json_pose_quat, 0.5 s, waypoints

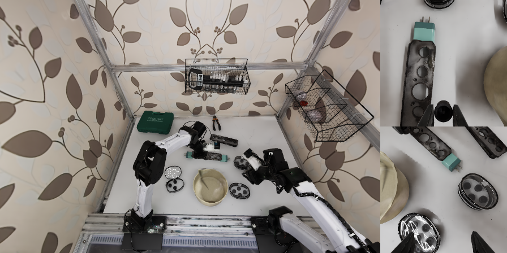R 211 -205 149, 48 36 -80, 60 -80 -1, 61. L 327 -4 94, -3 -45 -89, -100 4 1, 20. Camera -145 48 887, 66 4 -75, 1 -100 -4
{"right": {"position": [0.211, -0.205, 0.149], "rotation": [0.103, -0.901, -0.298, -0.299], "gripper": 0.061}, "left": {"position": [0.327, -0.004, 0.094], "rotation": [0.171, 0.673, -0.702, 0.159], "gripper": 0.020}}

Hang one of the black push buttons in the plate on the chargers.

{"right": {"position": [0.211, -0.204, 0.149], "rotation": [0.103, -0.900, -0.301, -0.299], "gripper": 0.060}, "left": {"position": [0.357, -0.035, 0.072], "rotation": [0.160, 0.682, -0.694, 0.168], "gripper": 0.017}}
